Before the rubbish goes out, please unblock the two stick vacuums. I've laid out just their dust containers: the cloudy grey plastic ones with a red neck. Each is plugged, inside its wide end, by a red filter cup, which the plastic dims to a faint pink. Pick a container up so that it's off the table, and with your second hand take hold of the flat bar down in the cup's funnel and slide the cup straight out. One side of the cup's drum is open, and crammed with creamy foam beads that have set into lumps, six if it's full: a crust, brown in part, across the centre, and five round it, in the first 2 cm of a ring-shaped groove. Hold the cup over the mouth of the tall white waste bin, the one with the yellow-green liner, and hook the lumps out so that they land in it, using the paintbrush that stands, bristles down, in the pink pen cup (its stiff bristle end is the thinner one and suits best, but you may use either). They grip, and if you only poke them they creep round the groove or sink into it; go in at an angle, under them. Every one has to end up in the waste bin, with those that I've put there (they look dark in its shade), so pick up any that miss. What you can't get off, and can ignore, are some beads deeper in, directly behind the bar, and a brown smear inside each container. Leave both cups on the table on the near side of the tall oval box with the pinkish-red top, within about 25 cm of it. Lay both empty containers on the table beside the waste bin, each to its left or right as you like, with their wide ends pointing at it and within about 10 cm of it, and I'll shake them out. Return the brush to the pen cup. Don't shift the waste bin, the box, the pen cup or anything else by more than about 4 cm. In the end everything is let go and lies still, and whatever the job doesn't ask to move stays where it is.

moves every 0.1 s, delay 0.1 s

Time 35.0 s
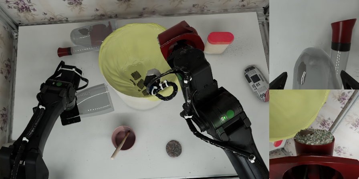C575 R523655324492552585450424542019 L423735296477597496471497596092

L509444494501506499494
L517450489506513499490
L521456485510518498493
L523468478511522498491
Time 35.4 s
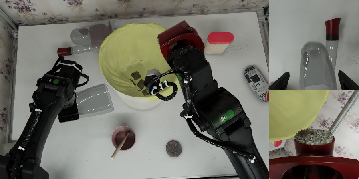C575 R523655324492552585450424542019 L427722296477597500478495597082

L522479475511523499494
L522488474510523500491
L523491477512523500494
L522489477513523500489
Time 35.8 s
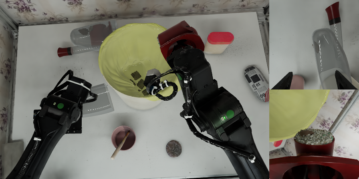C575 R523655324492552585450424542019 L435717286480597512502489599071

L522487476513523499492
L522483476513522499486
L522481475512522499490
L515485485510515499495
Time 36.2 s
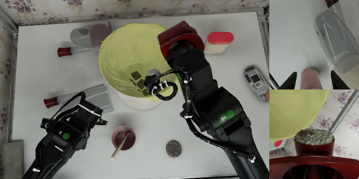C575 R523655324492552585450424542019 L444714275485596524527480594055

L514486484510515499490
L515487480510517499490
L518487474511521498488
L520485473512522497493
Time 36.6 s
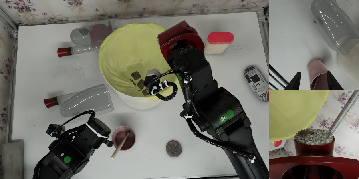C575 R523655324492552585450424542019 L450711267492594533545474585042

L517485474512521497500
L518485475512521498500
L517485475511521498500
L516483476511520498500
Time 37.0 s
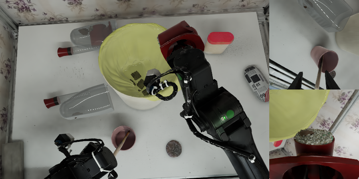C575 R523655324492552585450424542019 L458707257504591542565466568037

L509487486509513499500
L510488488509512498500
L511488490509512497500
L513487489509513496500
